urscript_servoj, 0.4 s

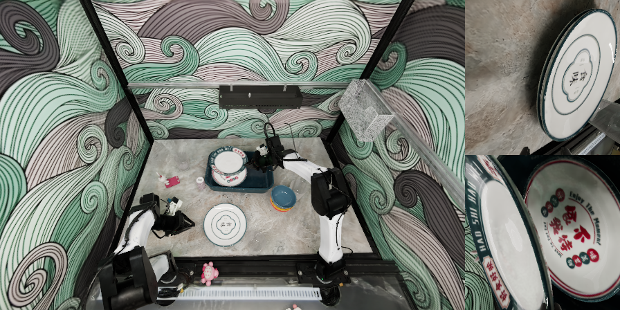R joints 20 122 92 -23 -39 52, 455 -20 121, 24 75 -62, -18 -59 -79, 3. L joints 18 65 32 -61 44 4, 163 232 83, 16 -69 -71, 18 -68 71, 23. Camera -125 53 884, 65 0 -76, 0 -100 0
servoj([0.3497, 2.1215, 1.6113, -0.4002, -0.6736, 0.9046]) # right
rq_move(245) # right
servoj([0.3196, 1.1371, 0.5564, -1.0576, 0.7612, 0.0757]) # left
rq_move(192) # left

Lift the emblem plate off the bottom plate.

servoj([0.3497, 2.1252, 1.6174, -0.4247, -0.6812, 0.9050]) # right
rq_move(255) # right
rq_move(190) # left
